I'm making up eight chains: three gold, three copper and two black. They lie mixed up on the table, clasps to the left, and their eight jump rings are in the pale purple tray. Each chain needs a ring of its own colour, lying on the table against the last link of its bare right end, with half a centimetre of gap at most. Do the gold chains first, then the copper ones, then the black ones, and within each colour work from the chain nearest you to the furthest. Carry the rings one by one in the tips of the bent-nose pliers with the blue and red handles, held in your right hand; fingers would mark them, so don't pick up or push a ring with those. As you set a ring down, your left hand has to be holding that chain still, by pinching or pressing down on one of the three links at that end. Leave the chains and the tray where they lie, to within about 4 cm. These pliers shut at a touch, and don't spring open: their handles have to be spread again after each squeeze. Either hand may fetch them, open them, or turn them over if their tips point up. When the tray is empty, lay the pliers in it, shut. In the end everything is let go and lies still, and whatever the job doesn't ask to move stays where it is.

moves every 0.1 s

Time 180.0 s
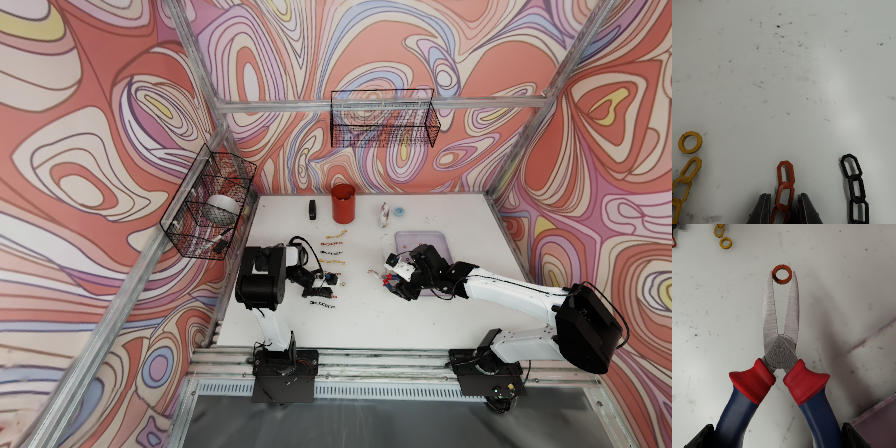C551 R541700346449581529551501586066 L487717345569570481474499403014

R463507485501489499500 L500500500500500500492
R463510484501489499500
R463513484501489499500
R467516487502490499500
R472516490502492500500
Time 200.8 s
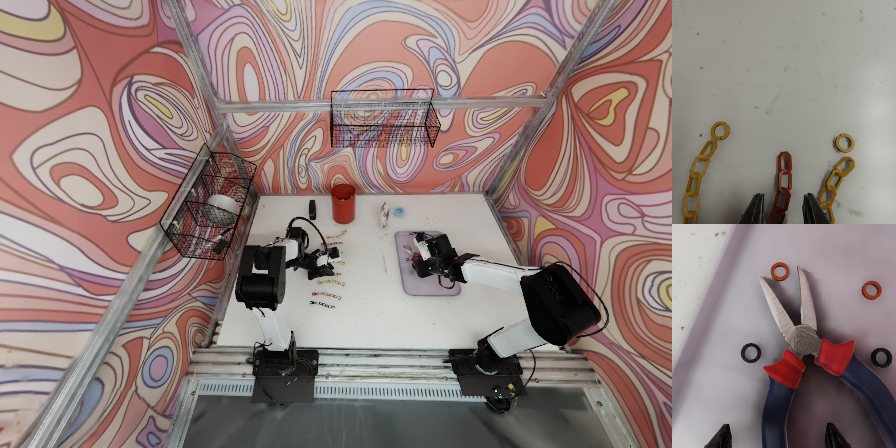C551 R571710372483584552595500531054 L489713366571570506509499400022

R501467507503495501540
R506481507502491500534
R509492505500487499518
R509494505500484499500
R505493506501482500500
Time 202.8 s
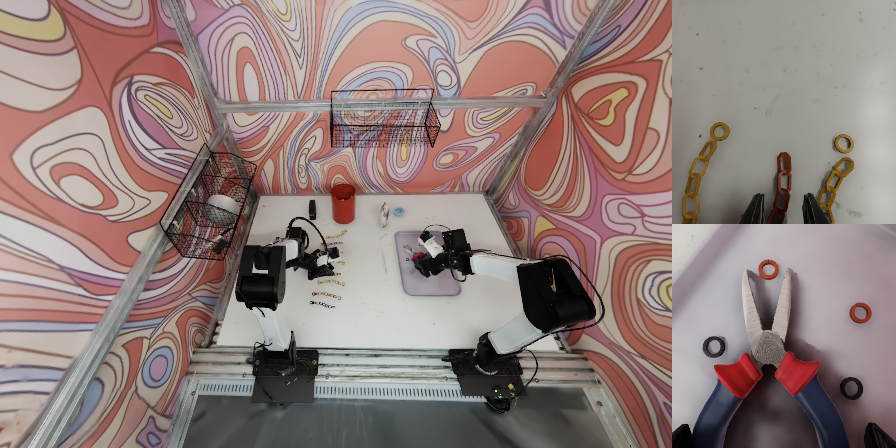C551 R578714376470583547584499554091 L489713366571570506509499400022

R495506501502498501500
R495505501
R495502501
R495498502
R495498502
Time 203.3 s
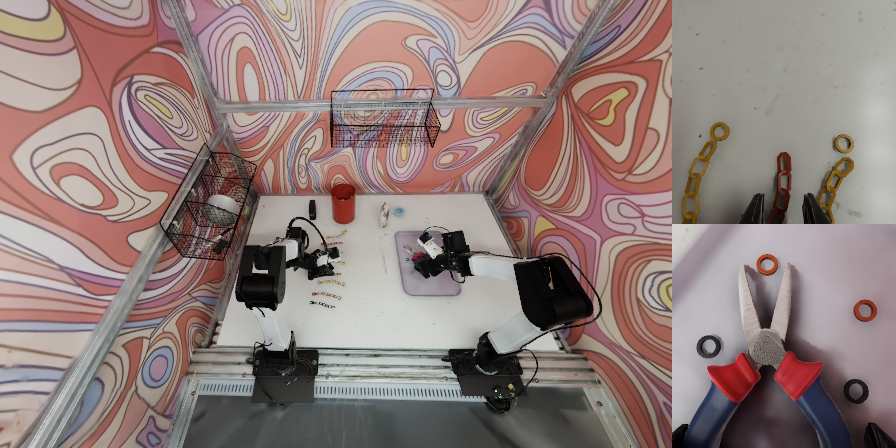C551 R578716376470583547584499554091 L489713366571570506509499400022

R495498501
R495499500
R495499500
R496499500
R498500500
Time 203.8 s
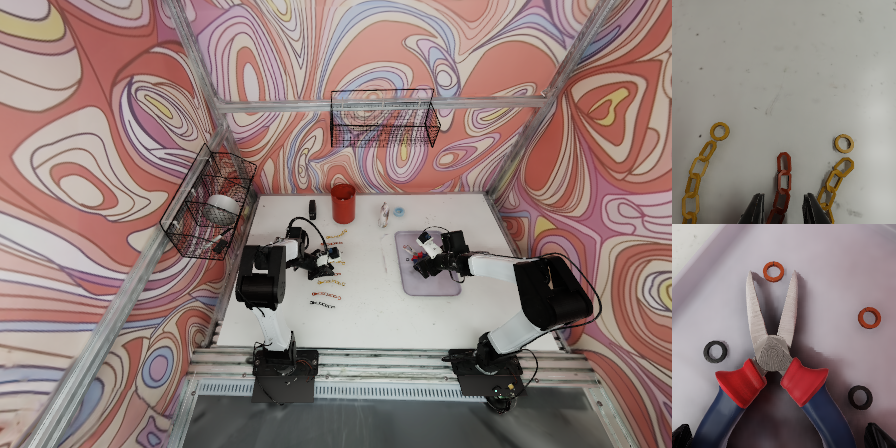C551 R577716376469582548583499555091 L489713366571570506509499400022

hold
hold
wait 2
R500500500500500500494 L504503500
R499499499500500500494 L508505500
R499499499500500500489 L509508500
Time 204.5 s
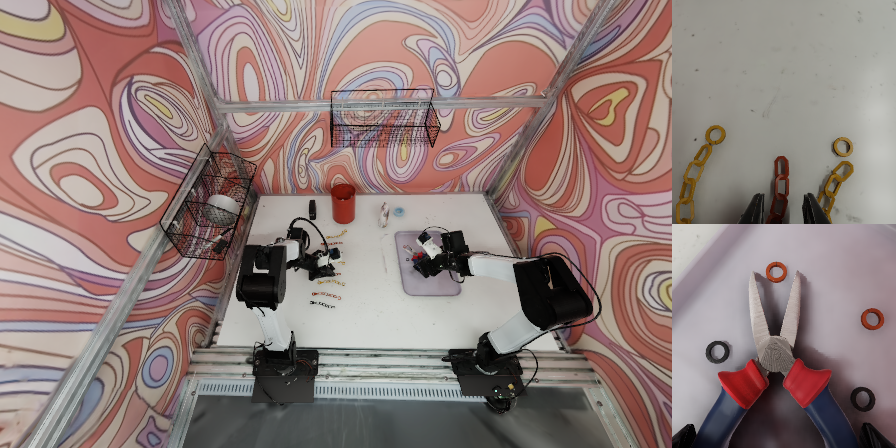C551 R577716376469582547583499556084 L490714366572570505508499400022

R499500499500500500489 L507508501
R501496498500500500492 L503506503
R502493497 L501503503
R502493497 L500501503
R502493497
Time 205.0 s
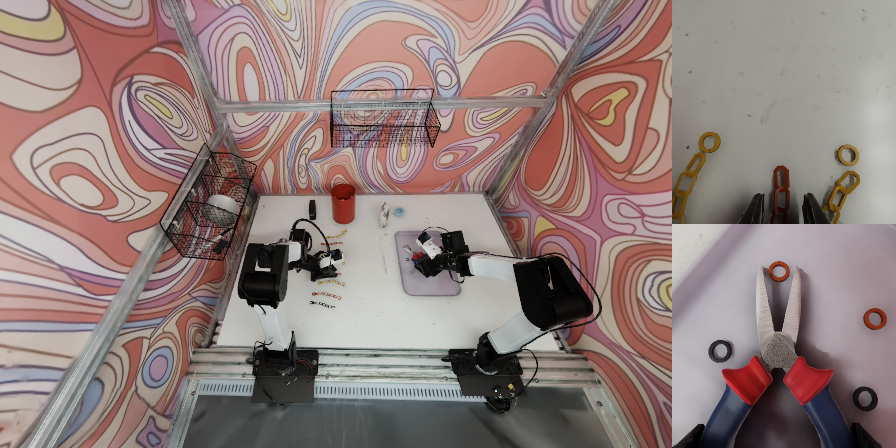C551 R576716376469582547583499556075 L491715366572570505508499400022

R502493497
R502494498
R502495499
R501497499
R501499499
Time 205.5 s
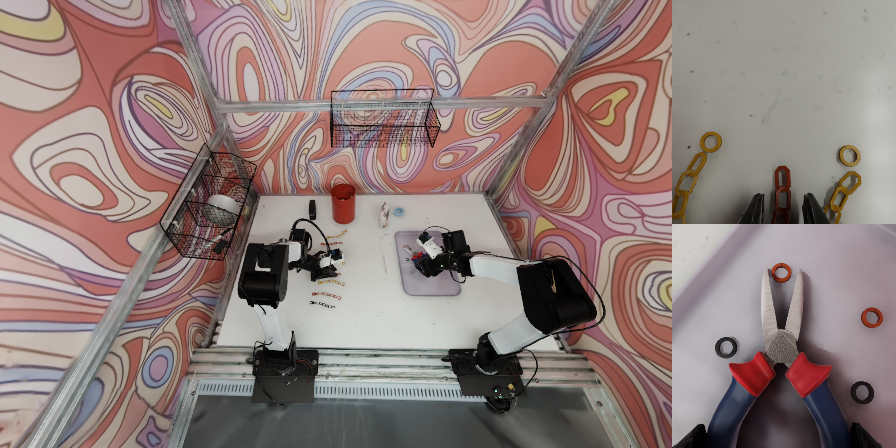C551 R576714375469582547583499556075 L491715366572570505509499400022

R501500500
R501500501500501500495 L500502500
R501499501500500500495 L500503500
R500500501500500500492 L500504500
R500500501500500500494 L500504500
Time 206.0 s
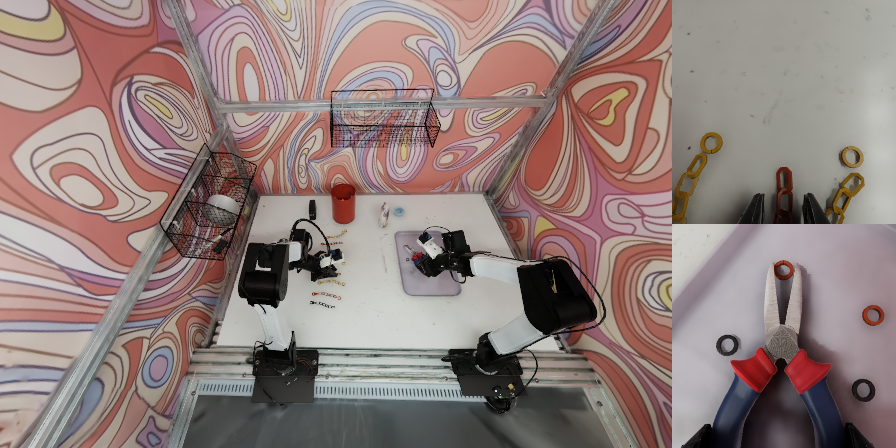C551 R577714375469583547583500556067 L491716366572569505509499400022

R499499501500500500489 L499504499
R500499501500500500490 L499503499
R500499502500500500489 L499503499
R500499502500500500489 L499503499
R499495502501500500492 L499503499
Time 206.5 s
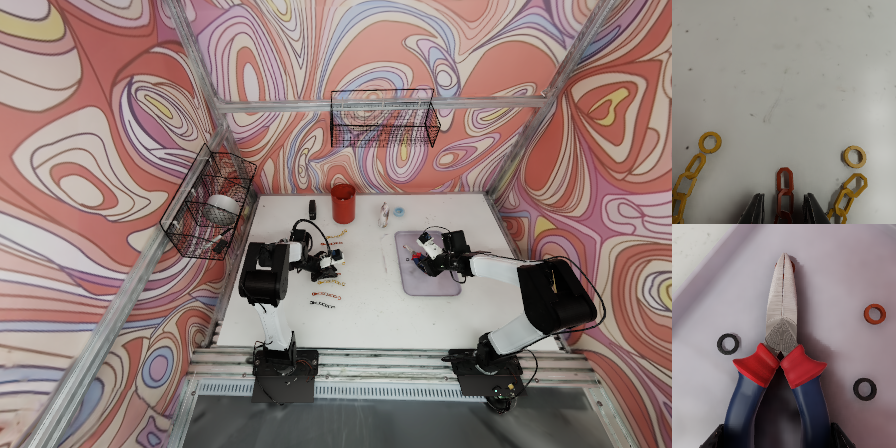C551 R577714375468583546583500556053 L491717366572569506509499400022

R500491502501500500493 L499502499
R500487502501500500494 L499502499
R500484503501500500494
R499482505502500501504
R499481506503500501500
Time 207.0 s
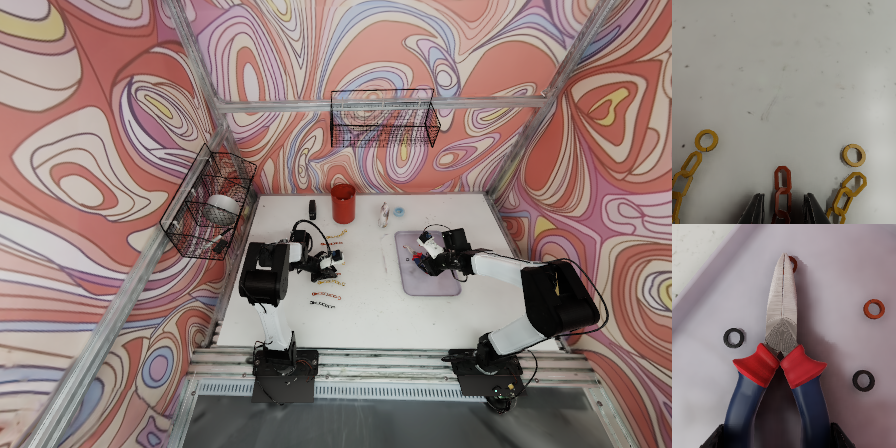C551 R577712374469584544583501556053 L491717366571570505509499400022

R499482506504500501500
R498482506504500501500
R498484507504500501500
R498486508504500501500
R499488508504500501500
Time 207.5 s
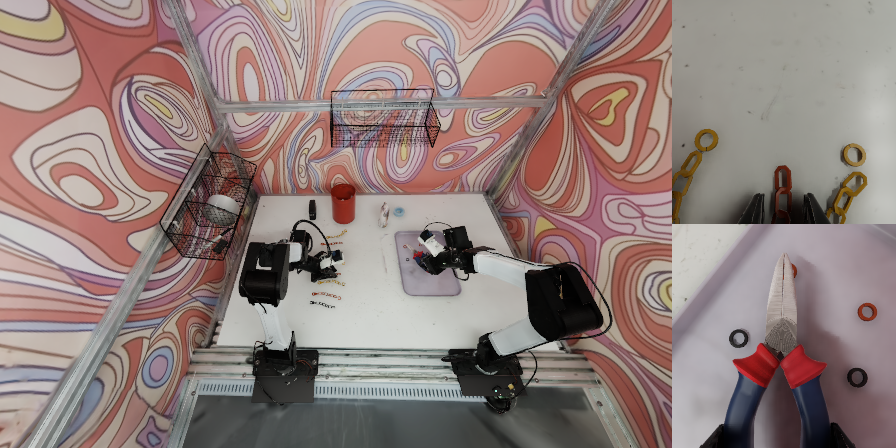C551 R577710373469584544583501556053 L491717366571570505509499400022

R499489507504500501500
R498489507504500501500
R498488508505500501500
R498489508505500501500
R499493506504500501500
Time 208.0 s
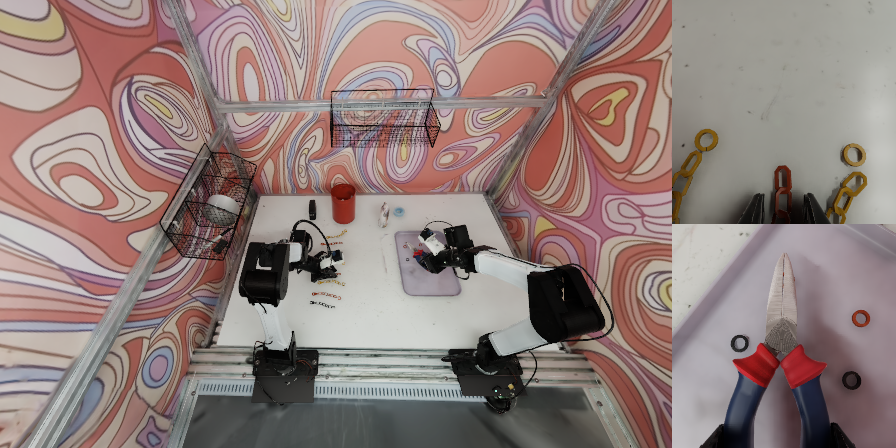C551 R577708374469583545583500556053 L491717366571570505509499400022

R499497505
R499498504
R499499503
hold
hold
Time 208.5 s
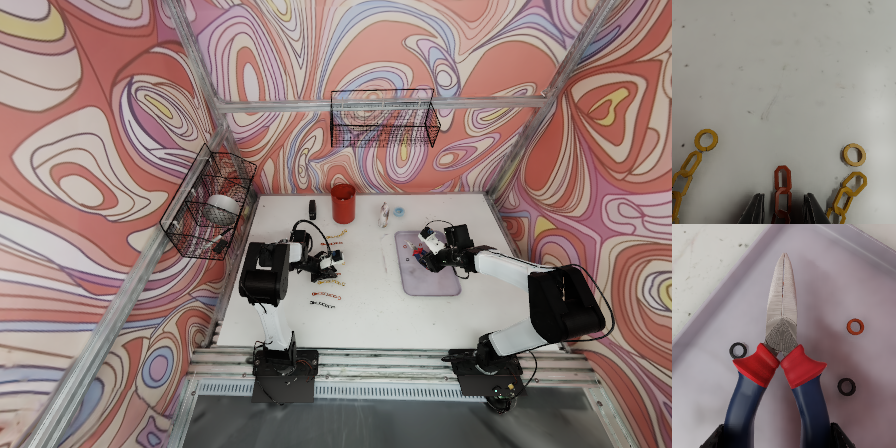C551 R576707375468582547583500556053 L491717366571570505509499400022

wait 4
R500502499
R500501499
hold
hold
R500506499
R500510499
R500517498
R501524497
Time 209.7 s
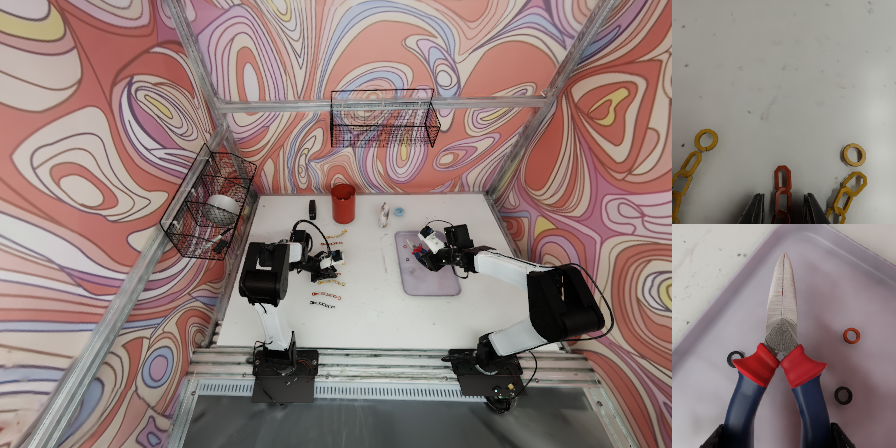C551 R576707377468581549582499557053 L491717366571570505509499400022

R502526495497501499500
R501522495
R501514497
R502510498
R503510497
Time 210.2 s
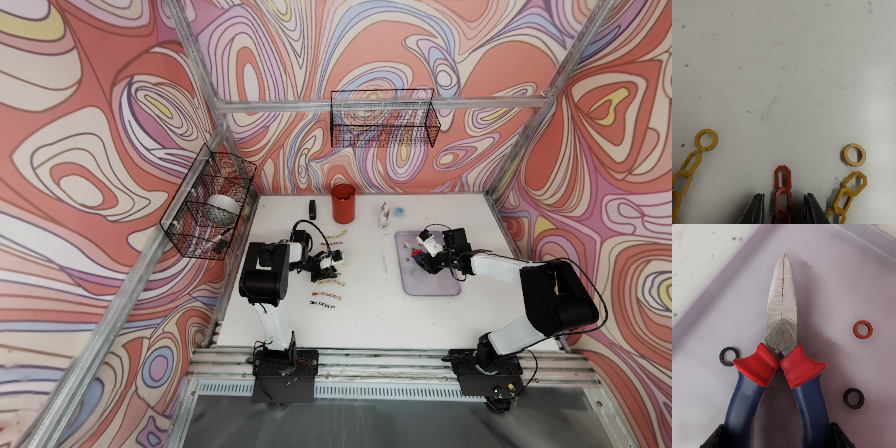C551 R576711377468581549582499557053 L491717366571570505509499400022

R503511495
R502511494497501499500
R503511493496501499500
R503510494497501499500
R502506497
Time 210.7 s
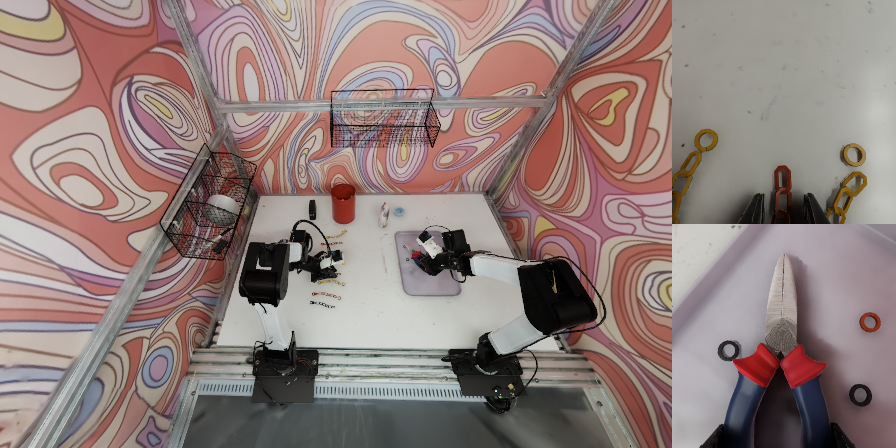C551 R576713375468582547582500557053 L491717366571570505509499400022

R501503498499500500507
hold
R501500501500501500514
hold
R500500500
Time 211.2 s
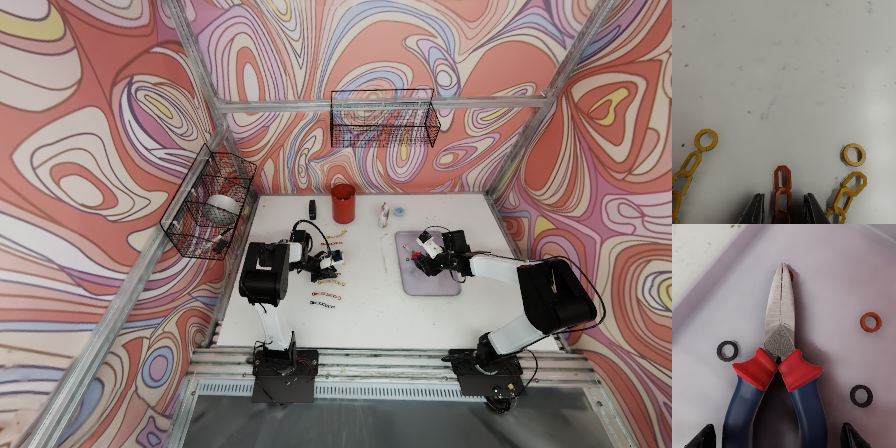C551 R576714376468582548582499557066 L491717366571570505509499400022

R501501498498500500496
R501500498499500500504
R501499498
R500486500502500500500
R500473502505500501500
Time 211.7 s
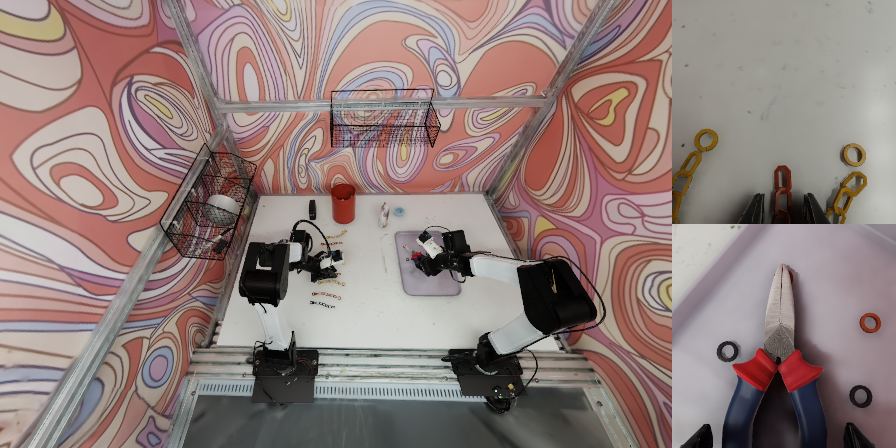C551 R576713376468582548582499557069 L491717366571570505509499400022

R500464502505500501500
R500460503504500501500
R501473498499501500496
R503488492495503499500
R505501486492504498489
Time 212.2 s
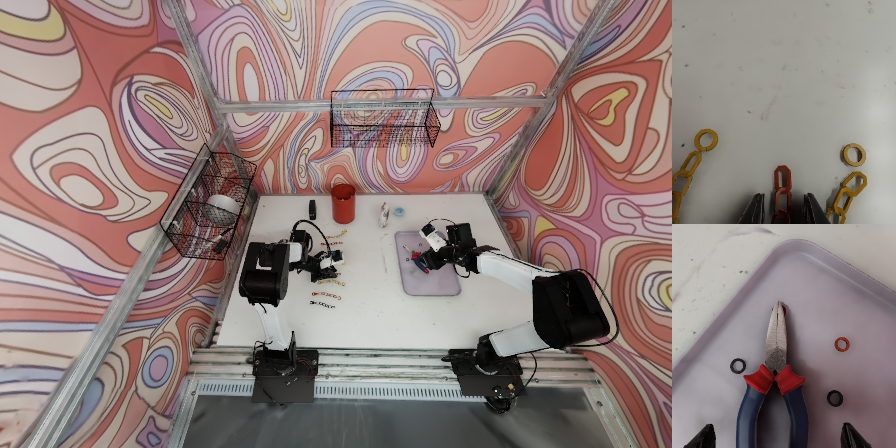C551 R576703377467579551583498556064 L491717366571570505509499400022

R506505485492504498489
R506502490495504499489
R504501494498503499489
R503500496499502499489
R503501496499501499489
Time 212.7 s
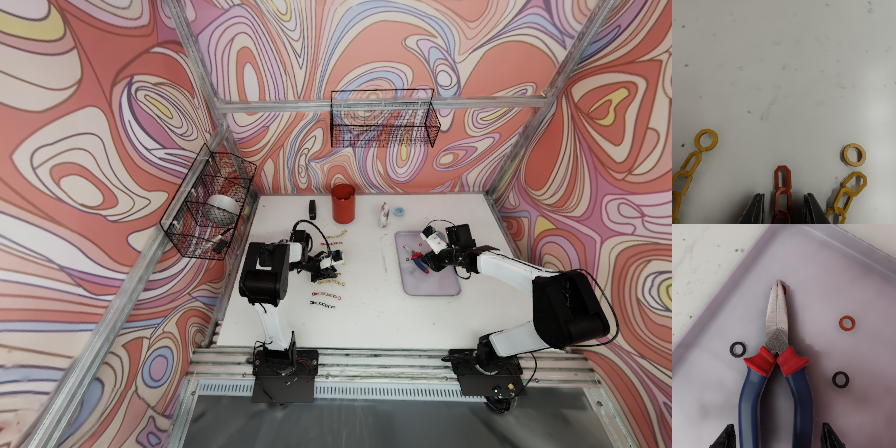C551 R577705375469582548584500553043 L491717366571570505509499400022

R503506496499501499489
R502510496499501499489
R502516496500501499489
R502519497500501499489
R502519499500501499489
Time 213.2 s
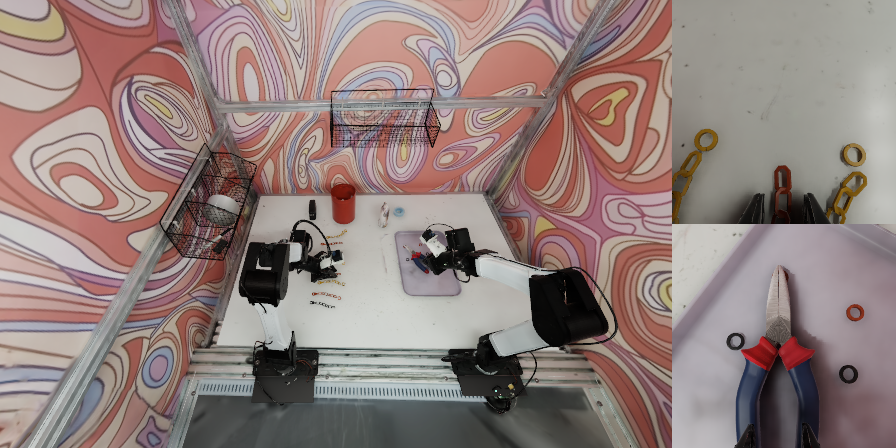C551 R577709373470582548585500553023 L491717366571570505509499400022

R501515501500501499489
R501510502501501500489
R501509501501501500491
R502510500500501499493
R501512499499501499495
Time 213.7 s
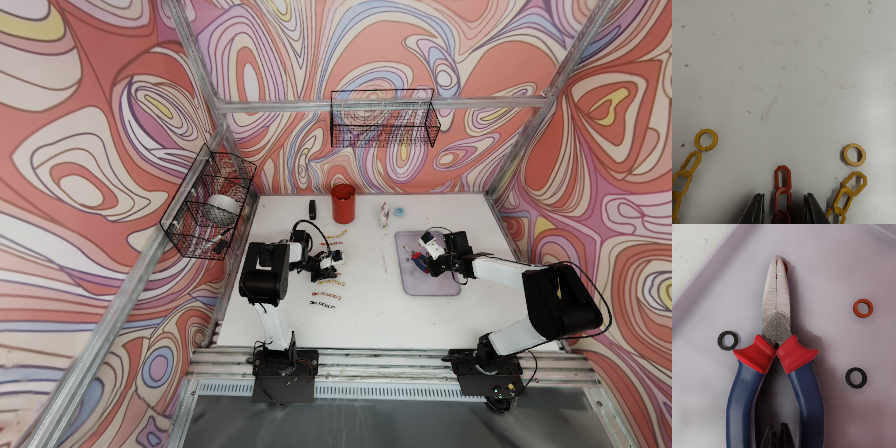C551 R577713374469582549585500553002 L491717366571570505509499400022

R501512499
R502510498
R502507498
R502504498
R502504498
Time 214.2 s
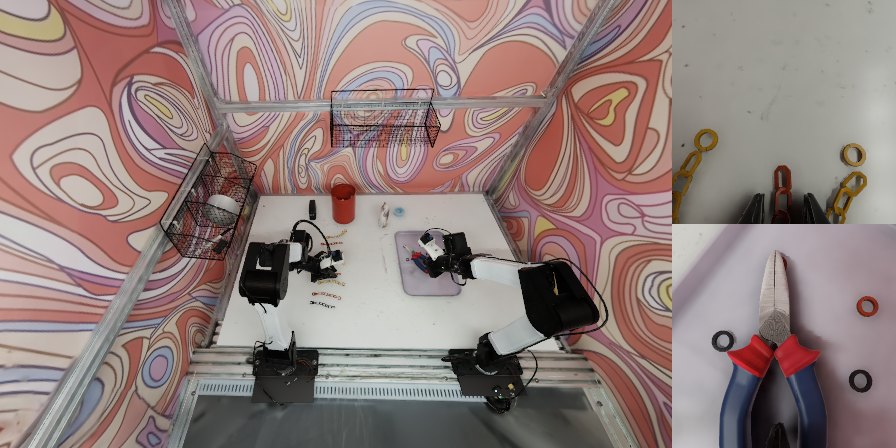C551 R577714374470582549585500553000 L491717366571570505509499400022

R502504497
R502504497
R501503498
R500502499
hold
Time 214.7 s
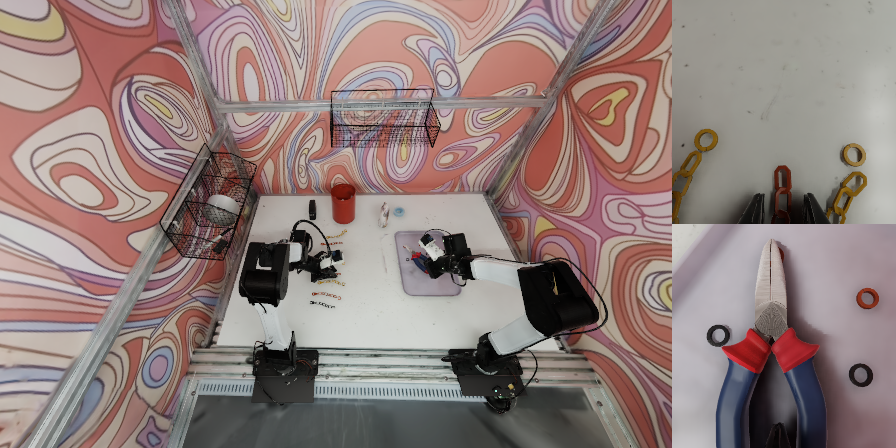C551 R578715374471583548585500552000 L491717366571570505509499400022

hold
hold
hold
R499500499500499500540
R500500499500500500540
R499500499500499500528
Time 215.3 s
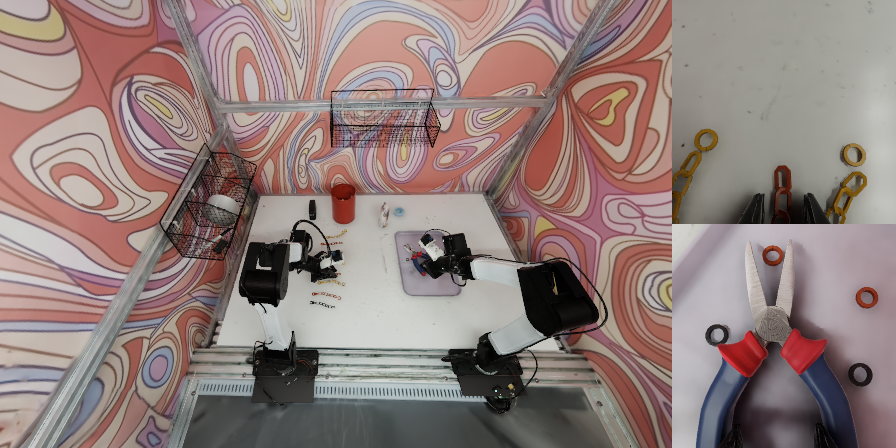C551 R578715374471583548585500552040 L491717366571570505509499400022

R499500499500499500507
hold
hold
hold
R500500500500500500494
R499500500500500500494
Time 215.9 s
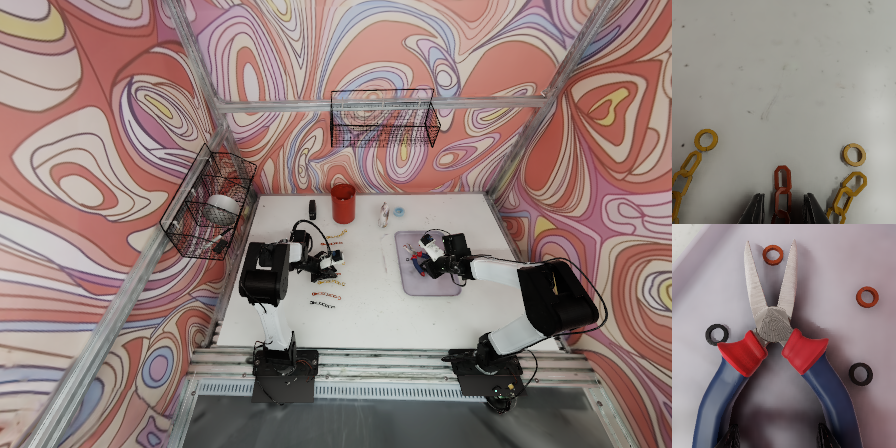C551 R578715374471583548585500552039 L491717366571570505509499400022

R499487502503500501489
R499474505506500502490
R500464505506500502494
R500457505505500501500
R496466504503503501500
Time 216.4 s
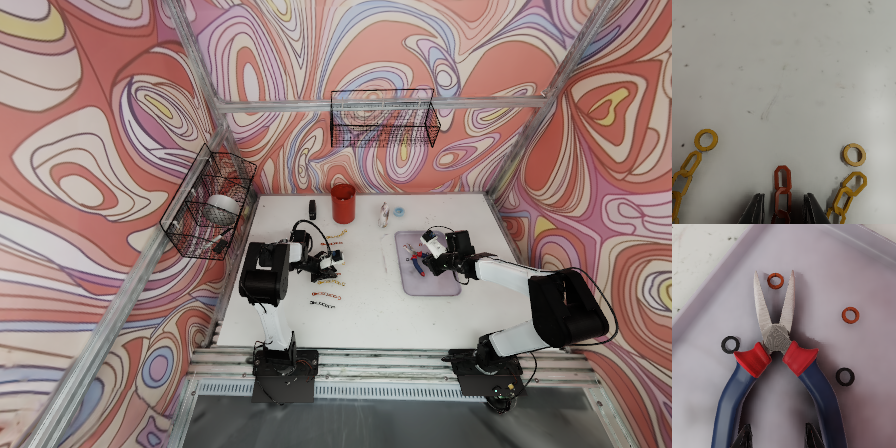C551 R577707374470580552585498552028 L491717366571570505509499400022

R492478502500506501500
R486491497497514501507
R482495497496522500507
R481493501497526500508
R485491505498529500505
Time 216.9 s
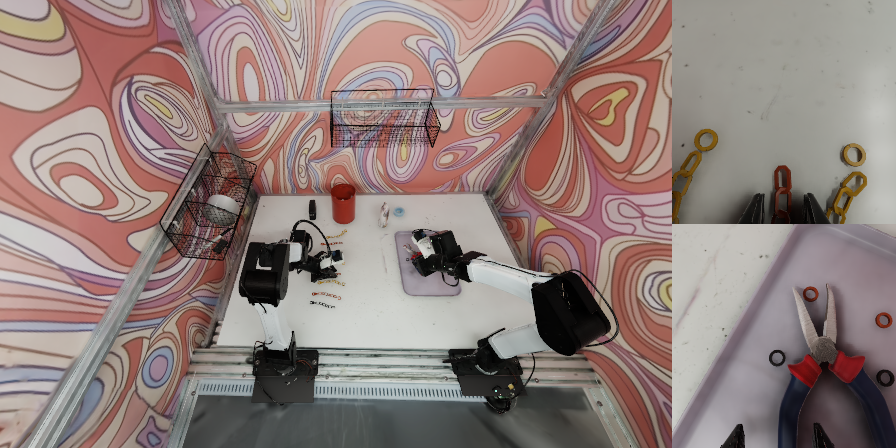C551 R567705371476582552591500542037 L491717366571570505509499400022

R497496508499524500500
R505500508500518499500
R511505507500511499500
R510509507501505499500
R508513506501503500500
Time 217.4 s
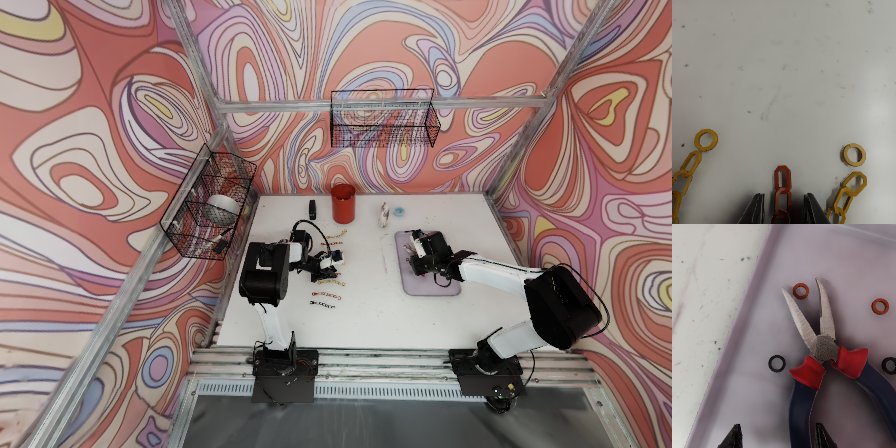C551 R567708372484583553595500530039 L491717366571570505509499400022

R506515505502502500500
R505513506502502500500
R503508508503502501500
R502502510504502501500
R503502509503502501500
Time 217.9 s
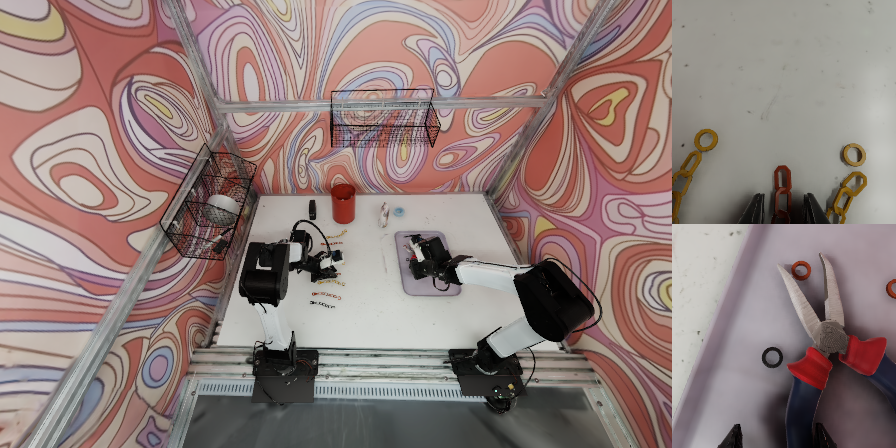C551 R567713371484584553596500529039 L491717366571570505509499400022

R503504508503502501500
R504506507
R504508506
R504504506
R503500507
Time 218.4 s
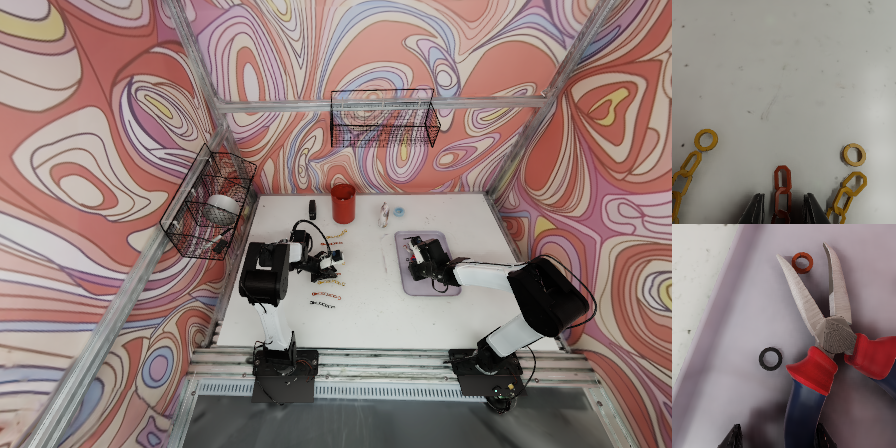C551 R567716371484583553596500529039 L491717366571570505509499400022

R503498507
R503498507
R504498506
R504498505
R503498505
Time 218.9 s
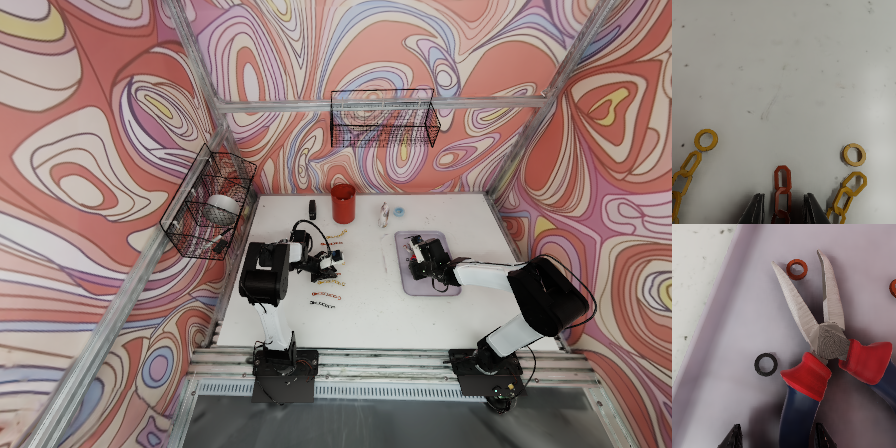C551 R567716372484583554596500529039 L491717366571570505509499400022

R502499503
R501499502
R501499502
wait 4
R502499501500500499492
R504499502500500499492
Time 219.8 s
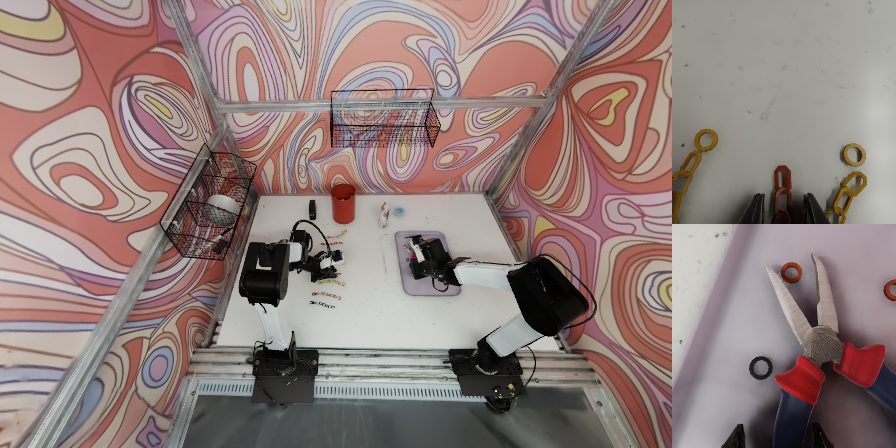C551 R568716373484582555596500528034 L491717366571570505509499400022

R504499502500500499494
R503499501
hold
hold
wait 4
R500499500500500500492
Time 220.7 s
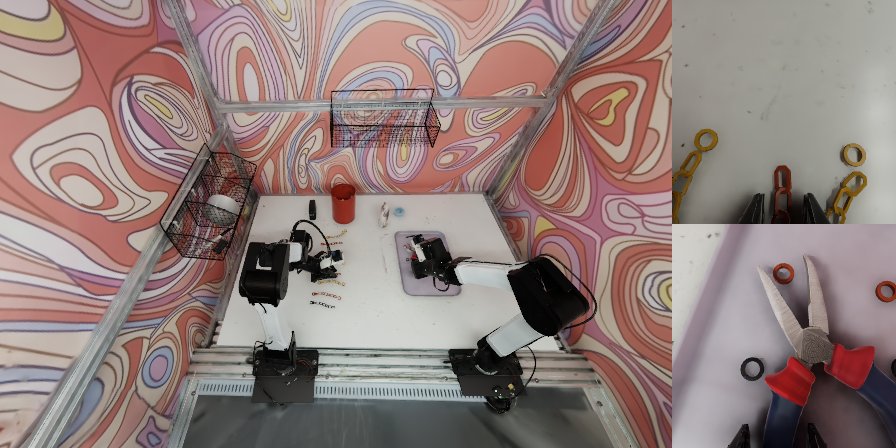C551 R569716373485582555596499528029 L491717366571570505509499400022

R500499500500500500492
R500499500500500500484
R499499500500500500485
R499499500500500501488
R499499500500500501489
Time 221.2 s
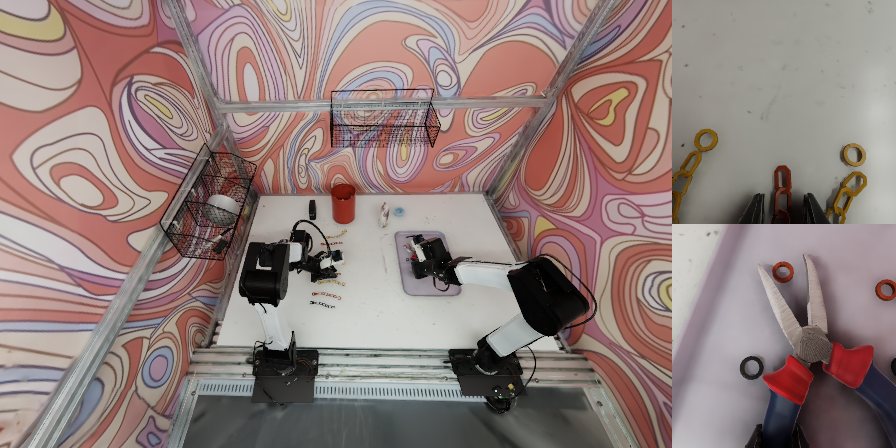C551 R569716373485583554596499528016 L491717366571570505509499400022

R499499500500500501493
R499499500500500501493
R498489503504500502493
R497480505508500504490
R497473505508500504490
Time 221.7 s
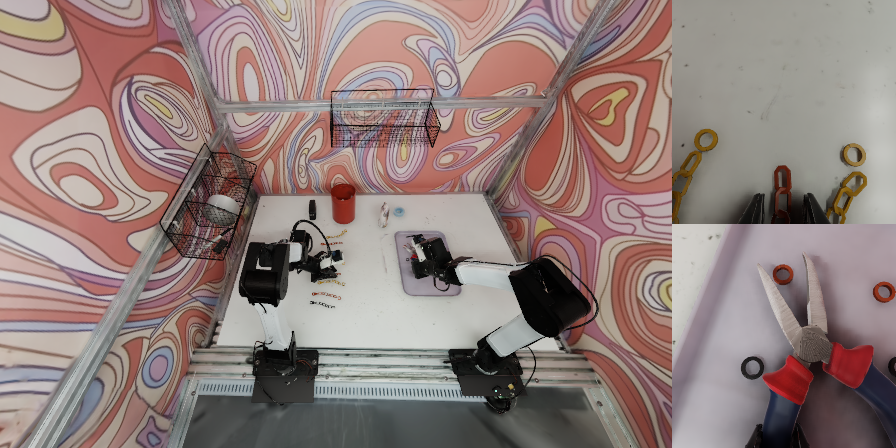C551 R569714373484582556596499528016 L491717366571570505509499400022

R497468505507500504490
R498477503505500502490
R498486503503500502490
R499490503502499501490
R500489502501499501490
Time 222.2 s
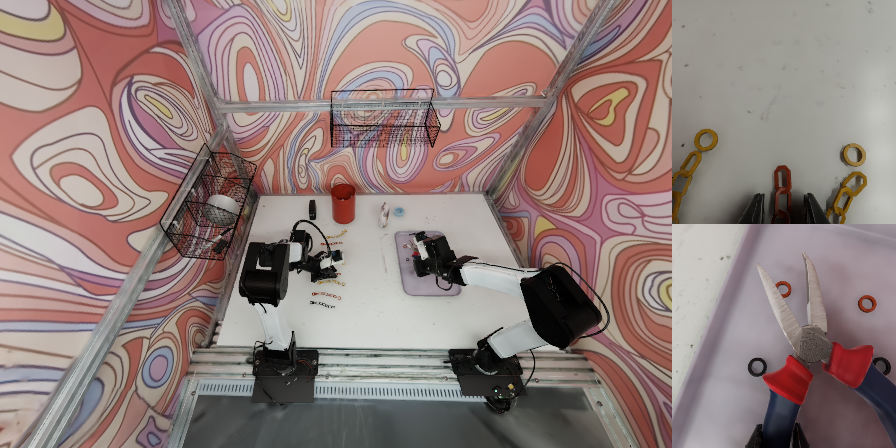C551 R570710373484581556596500528016 L491717366571570505509499400022

R502492500500497500490
R503494499499496500490
R501494500500496500490
R499496501500496500490
R497497503502497501490
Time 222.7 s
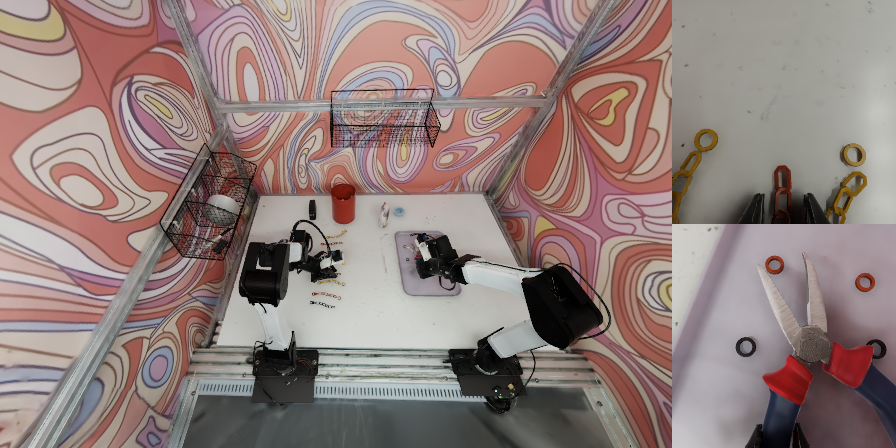C551 R572712371485584552595499530016 L491717366571570505509499400022

R497498504502497501490
R498500504502498501490
R498503504502498501490
R498505504
R497505504
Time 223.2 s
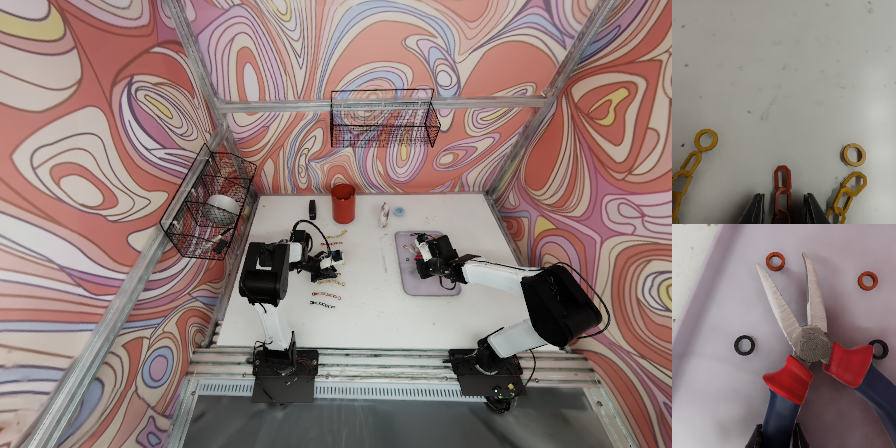C551 R572712371485585551595499531016 L491717366571570505509499400022

R497503504502499501490
R497502503503499501490
R497501503503499501490
R497501503503499502490
R497501503502499502490
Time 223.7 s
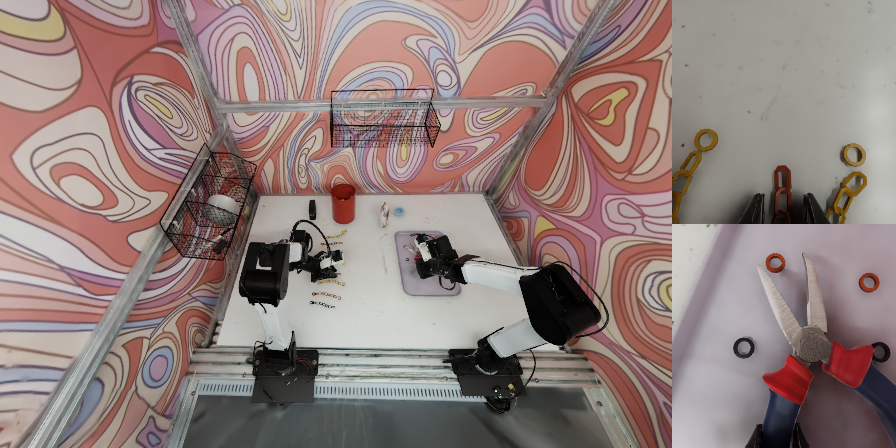C551 R572713371484584552595499531016 L491717366571570505509499400022

R498501502
R498500502
hold
hold
hold
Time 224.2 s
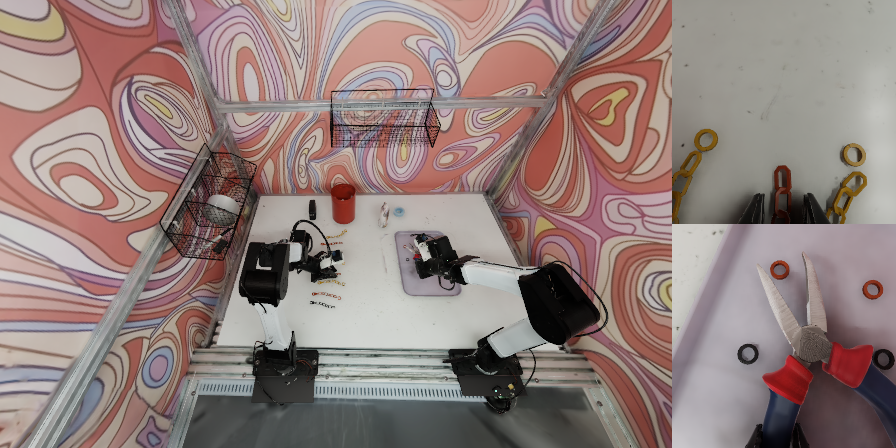C551 R571713372483583553595500532016 L491717366571570505509499400022

hold
hold
R501502499498500499504
R501503499497500498500
R501505499497500498500
R500505499497500499500
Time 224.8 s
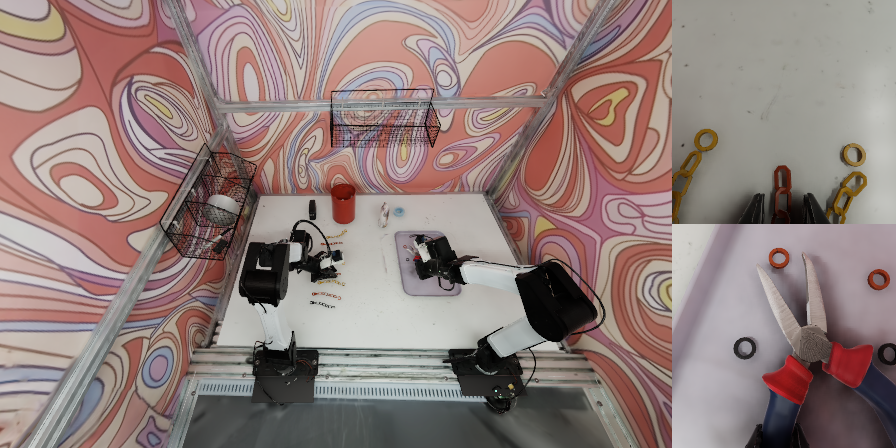C551 R572715371484585551595499532016 L491717366571570505509499400022

R500502501
R499501502
R499499502
R499499502
hold
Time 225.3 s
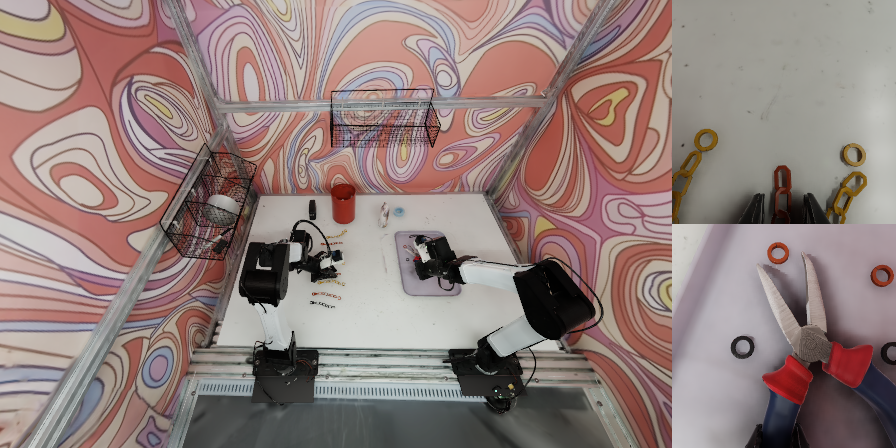C551 R572715371484585550595499532016 L491717366571570505509499400022

hold
L500500500500500500494
L500500500500500500494
L500500500500500500490
L500499500500500500491
R500499499500500500520 L500500500500500500495
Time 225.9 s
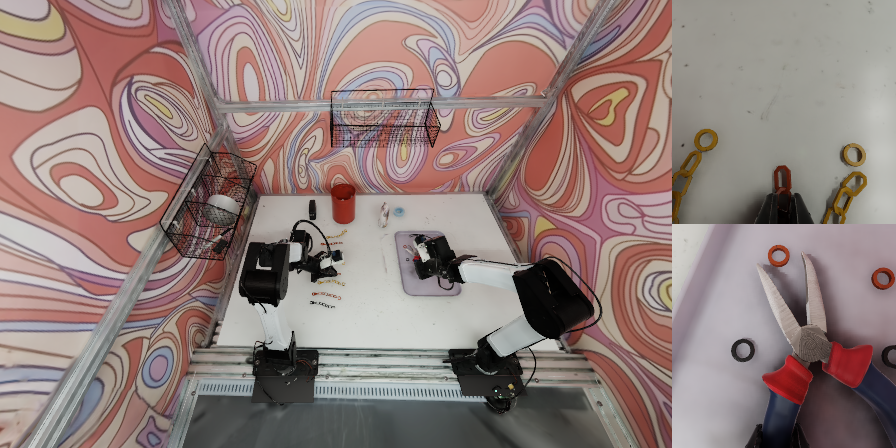C551 R572715372484585550595499532019 L491717366571570505509499400009

R500499499500500500520
R500499499500500500513
R501500499
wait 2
R499486501503500501507
R498471503506500502507
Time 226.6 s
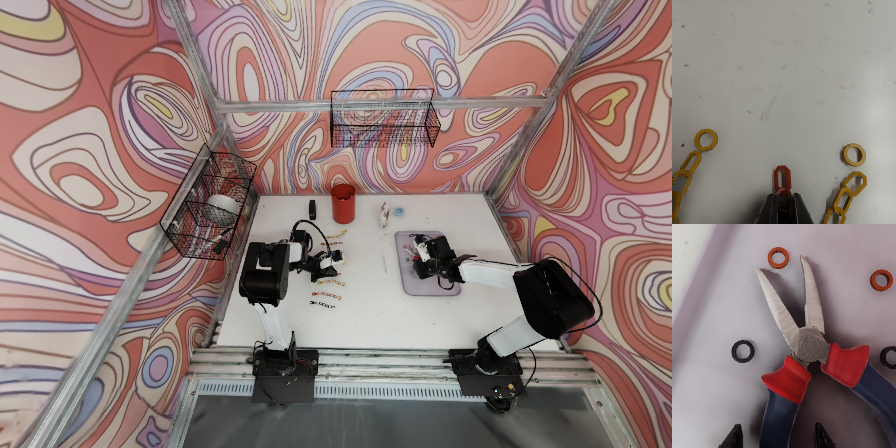C551 R572715372484585550595499532038 L491717366571570505509499400009

R498463503505500502522
R498461503504500502518
R503478502501495500540
R509494499498490498533
R512504499497486497518
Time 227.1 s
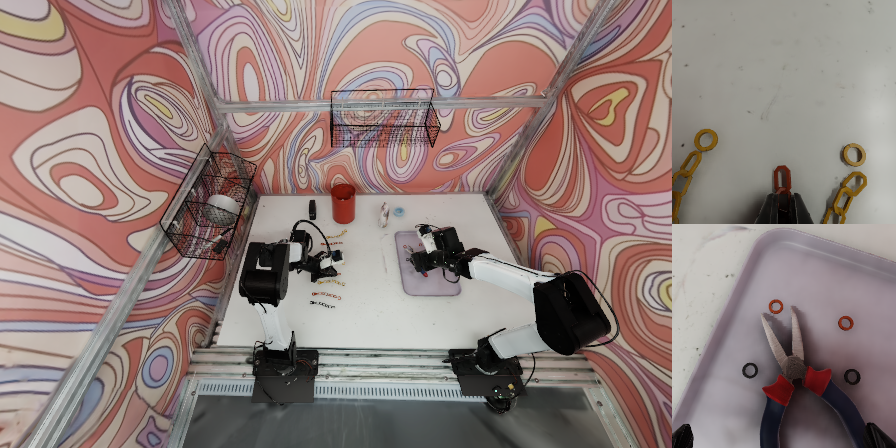C551 R573703375480581555594500535090 L491717366571570505509499400009

R509504500498484498500
R505502502499482499500
R503503502498481500500
R503504502498481500500
R502505501498481500500
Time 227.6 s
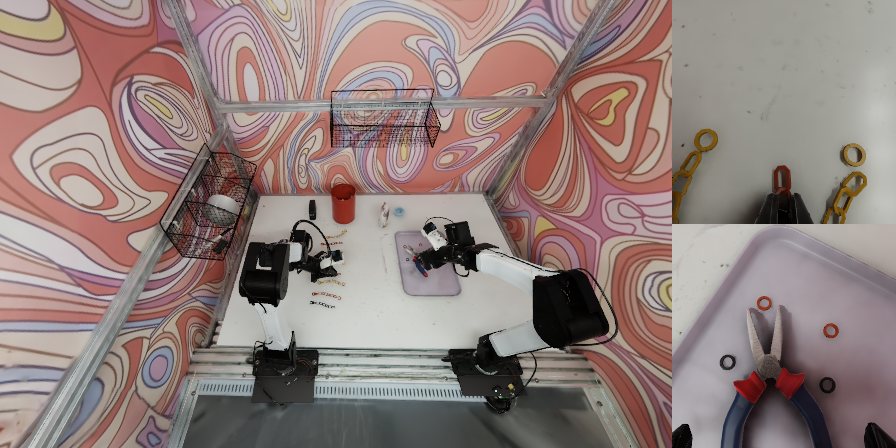C551 R578703377473582551588499548091 L491717366571570505509499400009

R497507497498486500500
R493509495498492500500
R492514493498496500500
R494519494498497501500
R494525494498498501500
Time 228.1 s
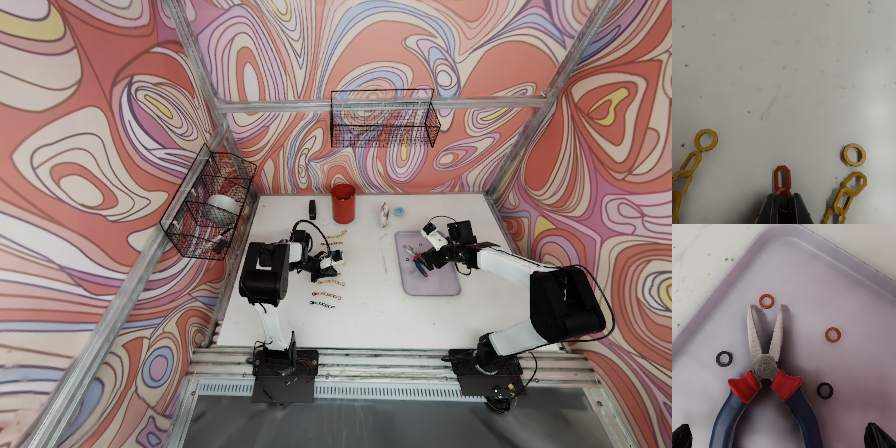C551 R578705378469582549583498555091 L491717366571570505509499400009

R495527494498498501500
R495523496
R494518497
R494515498
R495513497
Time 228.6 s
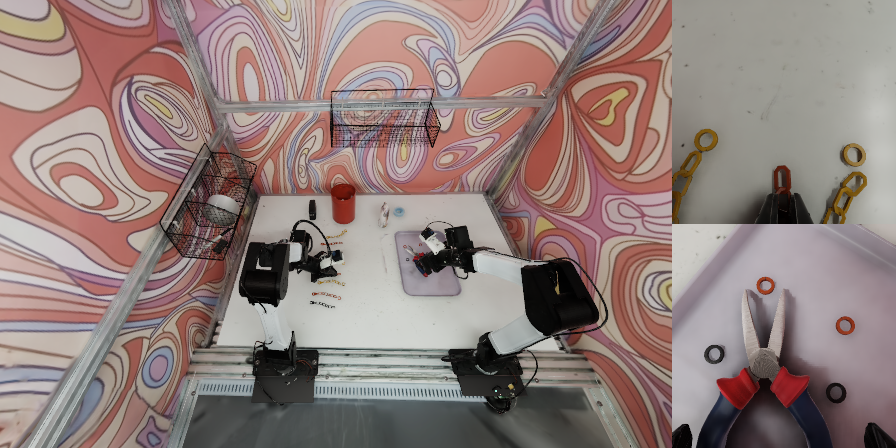C551 R578711378469582548583499555091 L491717366571570505509499400009

R495514496
R495515494
R496517493498498501500
R496515493498498500500
R496512494498498500500
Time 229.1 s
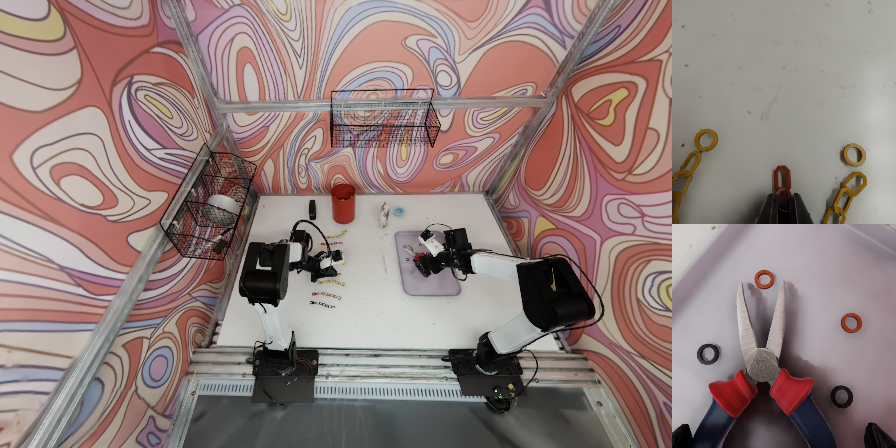C551 R578713378469582548583499555091 L491717366571570505509499400009

R496509494
R496509494
R496509494
R496509494
R496508494
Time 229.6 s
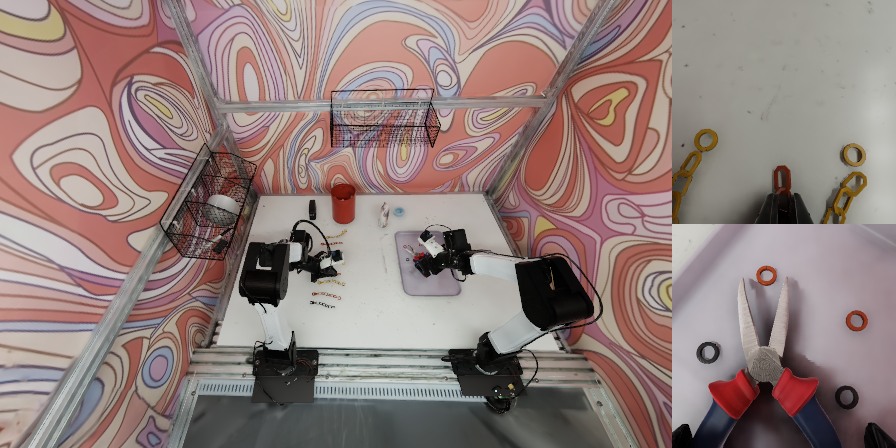C551 R578715377469582548583499556091 L491717366571570505509499400009

R497505495
R498501498
hold
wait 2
R499496499500500501494
R499493499500500501494
